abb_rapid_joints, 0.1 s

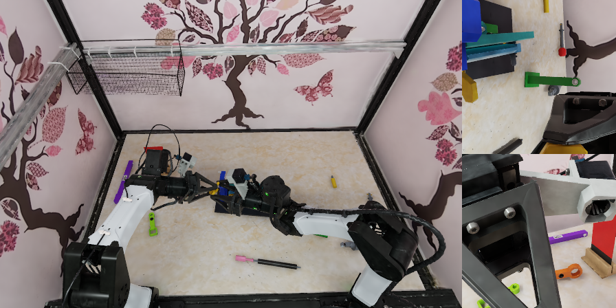R joints 46 99 50 45 -24 1, 294 96 212, 34 94 -7, 94 -35 -5, 49. L joints -7 83 61 -35 60 -28, 301 120 210, 17 -89 -42, -8 -44 89, 34. Camera -126 64 894, 64 -1 -77, -3 -100 0
T_ROB_R: MoveAbsJ [45.6,99.2,49.8,45.0,-24.2,1.5], vmax, fine, tool0;
T_ROB_R: g_MoveTo 48.9;
T_ROB_L: MoveAbsJ [-7.5,82.6,60.9,-35.3,60.1,-27.8], vmax, fine, tool0;
T_ROB_L: g_MoveTo 34.4;

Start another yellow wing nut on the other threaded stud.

T_ROB_R: MoveAbsJ [45.7,99.2,49.7,45.5,-23.9,1.8], vmax, fine, tool0;
T_ROB_R: g_MoveTo 6.4;
T_ROB_L: MoveAbsJ [-4.0,82.5,63.7,-44.5,62.6,-18.0], vmax, fine, tool0;
T_ROB_L: g_MoveTo 34.2;
